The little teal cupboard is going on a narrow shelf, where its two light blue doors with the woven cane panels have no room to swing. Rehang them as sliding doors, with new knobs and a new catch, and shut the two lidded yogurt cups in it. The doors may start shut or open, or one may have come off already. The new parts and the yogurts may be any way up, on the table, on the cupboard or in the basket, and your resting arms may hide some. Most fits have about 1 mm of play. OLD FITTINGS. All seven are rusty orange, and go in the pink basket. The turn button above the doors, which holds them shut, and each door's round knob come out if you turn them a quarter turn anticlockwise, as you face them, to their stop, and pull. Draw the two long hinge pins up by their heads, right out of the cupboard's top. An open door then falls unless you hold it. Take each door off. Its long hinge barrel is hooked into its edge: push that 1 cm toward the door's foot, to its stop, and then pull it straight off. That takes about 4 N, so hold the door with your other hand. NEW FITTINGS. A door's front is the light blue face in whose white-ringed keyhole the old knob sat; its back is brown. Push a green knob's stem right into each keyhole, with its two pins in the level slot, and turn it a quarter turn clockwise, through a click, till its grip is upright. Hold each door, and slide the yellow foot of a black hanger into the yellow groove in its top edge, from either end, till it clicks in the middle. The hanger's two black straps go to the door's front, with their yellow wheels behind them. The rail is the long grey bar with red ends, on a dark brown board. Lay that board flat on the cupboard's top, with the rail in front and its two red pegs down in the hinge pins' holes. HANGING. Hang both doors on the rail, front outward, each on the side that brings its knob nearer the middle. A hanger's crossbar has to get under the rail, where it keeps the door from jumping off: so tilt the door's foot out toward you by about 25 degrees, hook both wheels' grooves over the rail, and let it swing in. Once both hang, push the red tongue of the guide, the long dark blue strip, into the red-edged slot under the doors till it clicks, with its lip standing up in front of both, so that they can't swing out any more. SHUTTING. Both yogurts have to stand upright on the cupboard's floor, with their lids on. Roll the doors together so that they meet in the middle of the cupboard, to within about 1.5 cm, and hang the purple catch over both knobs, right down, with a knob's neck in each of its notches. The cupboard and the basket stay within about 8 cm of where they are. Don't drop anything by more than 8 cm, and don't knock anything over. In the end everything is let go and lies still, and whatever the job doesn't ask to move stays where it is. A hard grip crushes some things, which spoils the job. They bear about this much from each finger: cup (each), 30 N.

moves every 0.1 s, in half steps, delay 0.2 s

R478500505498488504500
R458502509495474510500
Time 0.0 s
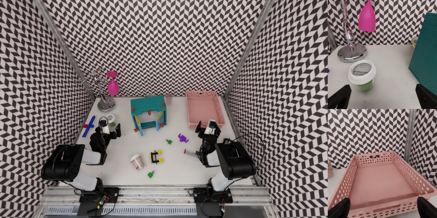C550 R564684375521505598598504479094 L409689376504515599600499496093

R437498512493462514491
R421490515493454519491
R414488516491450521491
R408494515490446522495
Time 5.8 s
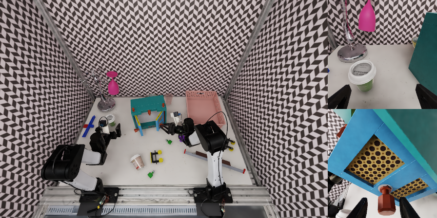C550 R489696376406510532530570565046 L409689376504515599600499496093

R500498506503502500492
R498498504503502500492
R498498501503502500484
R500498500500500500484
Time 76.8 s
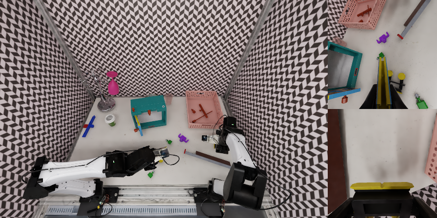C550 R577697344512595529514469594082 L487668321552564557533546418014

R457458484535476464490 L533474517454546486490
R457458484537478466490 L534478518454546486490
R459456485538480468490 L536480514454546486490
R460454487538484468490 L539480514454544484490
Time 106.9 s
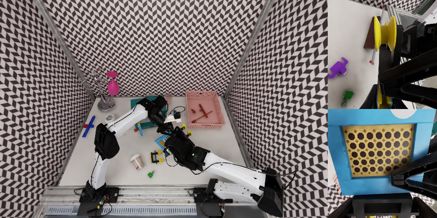C550 R519667346507543590437432537082 L509671345569561461484460410014

L502508496
L502508496
L502508496
L502508496
L502508496
L502506496
L502506496
R502502499499498498490 L502508496
R505504496 L500508497
R506508495499498496490 L502508496
R508510494498498494490 L500508497
R506512495 L500508497
R506512495 L499508498
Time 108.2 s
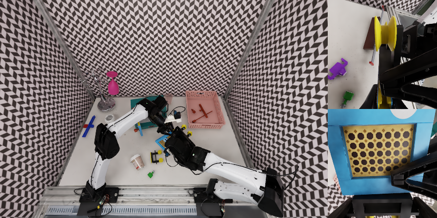C550 R519667346507543590436432538082 L509671344569560460483460410014

R506512495 L499508498
R506512495 L499508498
R506512495 L499508498
R507512496 L499508498
R506512498 L499508498
R503512497 L497508500495498504490
R502510499 L496508501495498504490
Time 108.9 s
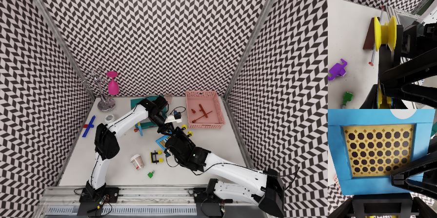C550 R520666346507543590436432537082 L510671344569560460483460410014

R502510499 L496506501495498504490
R502508499 L496506501495498504490
R502508499 L496506501495498504490
R502508499 L494504502
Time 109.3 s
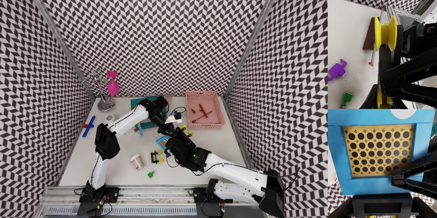C550 R520667346507543590436432537082 L510672344569560460483460410014

R502506499 L493504501
R502506499 L494504500
R502506499 L494504500
R502506499 L493504501
R502506499 L494504500
R502506499 L494504500
R502506499 L494504500
R502504499 L494502500
R502504499 L494502500
R502504499 L494502500
R502504499 L494502500
R502504499 L494502500497498503526
R502504499 L494502502497498503526
R504504499 L494500502497498503521
R524506506499510496490 L494486502
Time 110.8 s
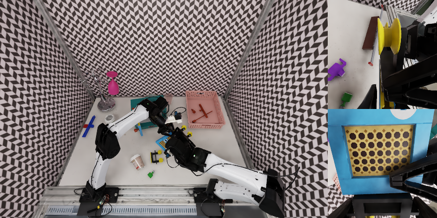C550 R518667345504544590435433535082 L510673344568560459483458411028

R524504506500512497490 L497482505506500498500
R524504506500510497490 L495482504506500498500
R520504504500510497490 L497484503506500498500
R520504504500508497490 L497484503506500498500
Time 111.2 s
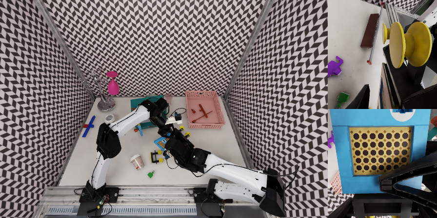C550 R517667345501544590434433534082 L510675343568560457484455412038

R517504501499508496490 L498484501506500498500
R514504501500506494490 L498484501506500498500
R512504498500504494490 L498484501
R508502501 L498484501
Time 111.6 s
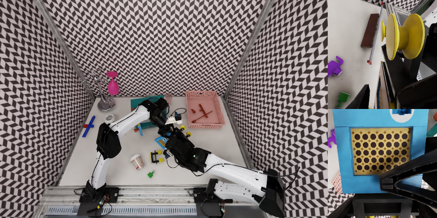C550 R518667345503544590436432536082 L510675343568560457484455412038

R506502500 L499486498
R504504499 L499488498
L497490497
L499492498
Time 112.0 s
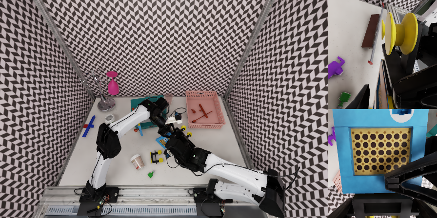C550 R519667345505544590436433536082 L510674344568560458484457411038

hold
hold
hold
hold
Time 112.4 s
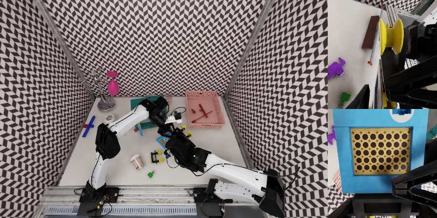C550 R519667345505544590435433536082 L510672344568560459484458411038

hold
hold
hold
hold
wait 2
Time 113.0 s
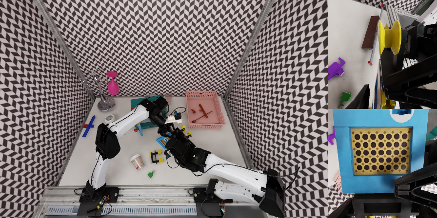C550 R519668345505544590435433537082 L510672344568560459484458411038

L480492504497502503500
L458480509495502504500
L446464526497500503500
L439460539498496501500
L449474533
L461498528500486500500
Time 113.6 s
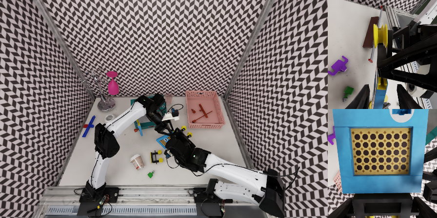C550 R519668345505544590435433537082 L505666346569561461483461410038

L474518528504474499500
L470522526510462497508
L469494534523452490508
R517502499491504505490 L468476540532446486507
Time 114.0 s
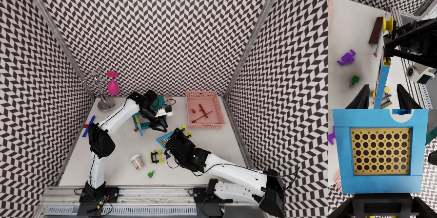C550 R519668345505544590435434537082 L497665350571562466490461408040

R534504497479508510490 L470480542532442486500
R554502499470514518490 L474492543531442487505
R562494499465518524490 L474502543529440488500
R562492502465518530490 L472504545528440487506
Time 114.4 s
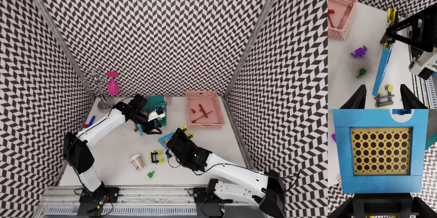C550 R523669345508548587436436542082 L490664349578562491511473404049

R561498501461518531490 L471500543528440487500
R560508499459516529490 L473494542530440485505
R557514499458516531490 L474492538530440485500
R554520499461514531490 L476494534530442485505
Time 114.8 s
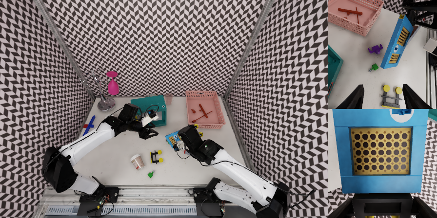C550 R536668348514562577451437560082 L483667350578559520536484408055

R552524500461512531490 L472494532530440485500
R550528500462512532490 L469492534530440485506
R549528502462512532490 L466492531528440484500
R548532504465512533490 L465490530530440482505
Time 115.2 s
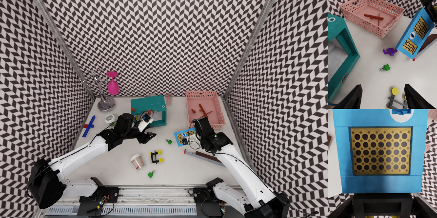C550 R550672349517577562470444577082 L478670351571554545557494418061

R546534505468510533490 L462490530530440482500
R523524502475502526490 L471484528524452485500
R521524503478504527490 L471484528524452485500
R527526504477506528490 L468486524525452484500
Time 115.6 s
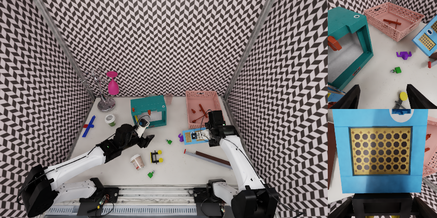C550 R564678350516588545488457589082 L474672351560546566574501432066

R525524505480506525490 L473492518521458485500
R532532504477510525490 L467494517521458485507
R529536504477510528490 L466488519523454483507
R525530505480508525490 L470492515520460483500
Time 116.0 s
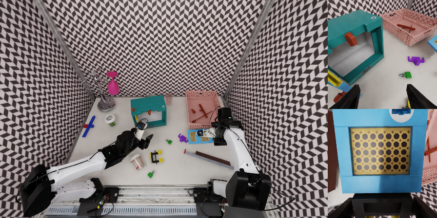C550 R572683351512593533499466594082 L470673352548538579584505446068

R531538502478510527490 L469494513521458485500
R531542502478512527490 L465500514521456485500
R528538502479512528490 L468504512520458486500
R530546501478512527490 L467506510518458484506
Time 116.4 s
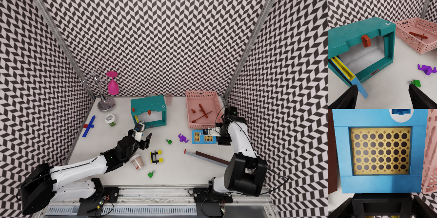C550 R580690352508597522509477597082 L467673353536529589592506461073

R527550501478512529490 L464502510520458483506
R527548501478512529490 L465502509520460483500
R518556503482510526490 L460504508521456485500
R504554502487506522490 L460504508521456485500
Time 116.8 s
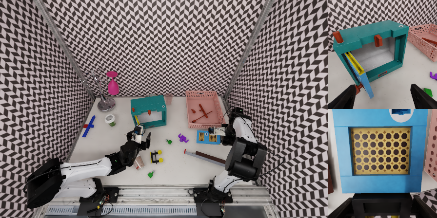C550 R589699354503599511520488597082 L464674353522521595597507476078

R493544501493504519490 L463502506518460484500
R488542502496502517490 L460502505521460485507
R485540497497502515490 L460500505521460485507
R481542493496500517490 L460504505518462487500
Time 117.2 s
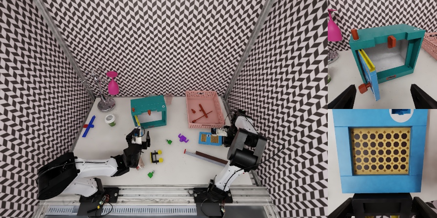C550 R594707355499600506524495597082 L460676355506512599600505493079

R477536488494500518490 L466500500514472488500
R477532488494500518490 L472502498511476491500
R477528485493500516490 L476510500509480495500
R476530484493500516490 L480522501506482500500
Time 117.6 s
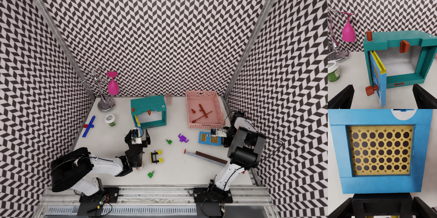C550 R594711356499600507525494597082 L457676356492504600600500508084

R476530481492500518490 L483524501504484502500
R475532480492500518490 L480522501504484499500
R475530480492500518490 L480520501504484499500
R475524480492500518490 L484516500504486499500
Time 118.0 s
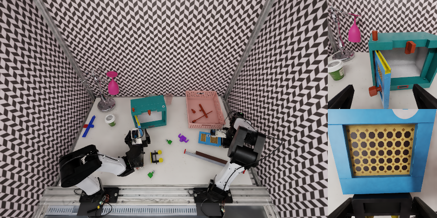C550 R594714356499600507525493597082 L455678357486502599599500514084

R475520480492500518490 L487512498502490499500
R476516481490500516490 L490506498502492499500
R475514480490500516490 L492506499502494499500
R475514480490500516490 L492506499
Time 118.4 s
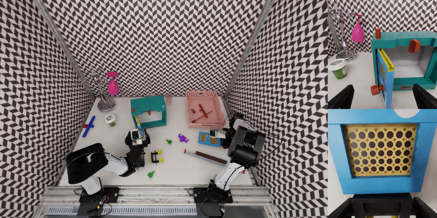C550 R594715356499600507525493597082 L454679357482500598598501518084

R475514480490500516490 L493506498
R477512480490500516490 L496508498
R482508482492500512490 L496508498
R488502486495500507490 L497506500
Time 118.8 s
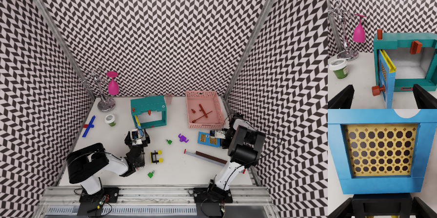C550 R593716355496600506525495597082 L454679357480500598598500520084

R494500492 L497504500
R497500497
hold
hold
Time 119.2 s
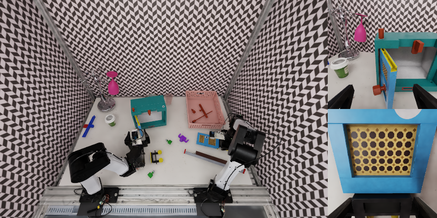C550 R591717354492600503525499597082 L453679357479500598598500521084

L502504499
hold
hold
hold
hold
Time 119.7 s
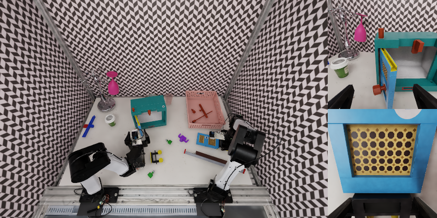C550 R591717353491600503525499597082 L453679357479500598598500521084

hold
R501498502500500500514
R501498502500500500512
R501498502500500500511
hold
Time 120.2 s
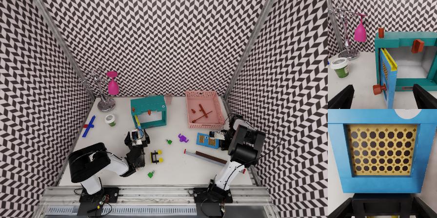C550 R591717353491600503525500597088 L453680357479500598598500521084

R503498503
R503498503
R503498503
R503498503
R503498503
R503498503
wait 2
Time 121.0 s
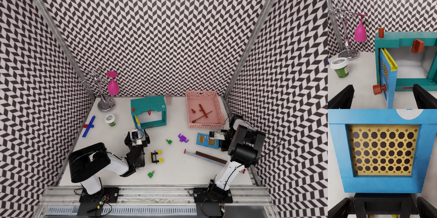C550 R591717353491600503525500597093 L453680357479500598598500521084

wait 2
R499474493498500501500 L498500507500504500506
R500448484494500502500 L495502512502510499506
R500420484 L493502516503512500507
R498402486 L493498522503514497500
